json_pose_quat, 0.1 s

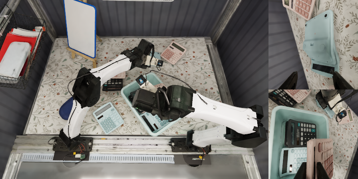R 157 -97 267, 63 7 -77, 53 -76 37, 16. L 475 -71 121, 66 -24 -71, -68 21 -70, 58. Camera -126 -18 870, 46 1 -89, 1 -100 0
{"right": {"position": [0.157, -0.097, 0.267], "rotation": [0.085, 0.881, 0.332, 0.325], "gripper": 0.016}, "left": {"position": [0.475, -0.071, 0.121], "rotation": [0.214, -0.543, 0.749, -0.314], "gripper": 0.058}}

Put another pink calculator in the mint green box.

{"right": {"position": [0.142, -0.104, 0.250], "rotation": [0.093, 0.886, 0.337, 0.305], "gripper": 0.000}, "left": {"position": [0.473, -0.080, 0.100], "rotation": [0.199, -0.536, 0.762, -0.305]}}
